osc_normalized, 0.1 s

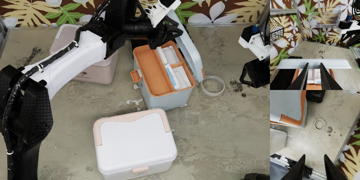R 287 -312 240, 32 15 -93, 40 -92 -1, 49. L 422 -118 291, 26 -92 -30, -96 -27 0, 31. Camera -98 16 789, 54 -2 -84, -3 -100 0

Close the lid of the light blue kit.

[0.000, 0.000, 0.000, 0.000, 0.000, 0.000, 0.00, -0.013, 0.049, -0.027, -0.011, -0.004, -0.003, 0.42]
